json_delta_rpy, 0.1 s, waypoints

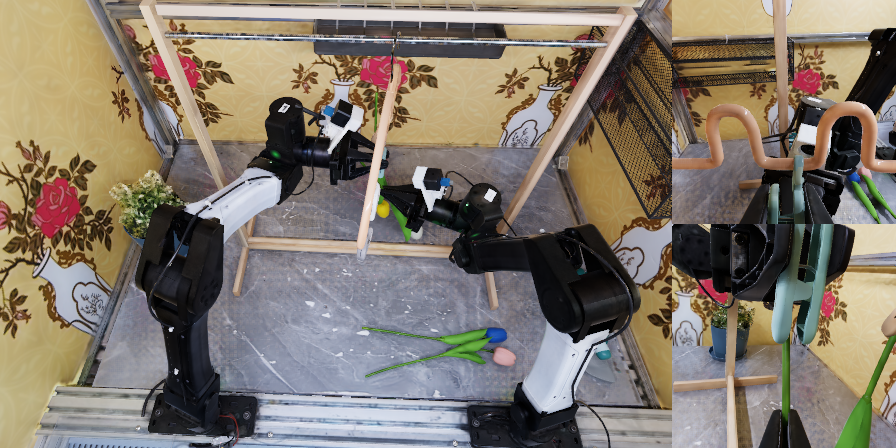R 394 -42 224, 33 94 10, 92 -34 16, 4. L 394 -23 317, -12 -99 0, -99 12 -3, 20. Camera -110 37 836, 57 3 -82, 4 -100 -1

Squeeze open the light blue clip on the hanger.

{"right": {"position": {"x": -1.9, "y": -2.1, "z": 34.0}, "rotation": {"roll": 1.0, "pitch": -2.4, "yaw": -0.6}, "grip": 0.00}, "left": {"position": {"x": 0.1, "y": -0.1, "z": -3.9}, "rotation": {"roll": 0.3, "pitch": 0.9, "yaw": 0.5}, "grip": 0.17}}
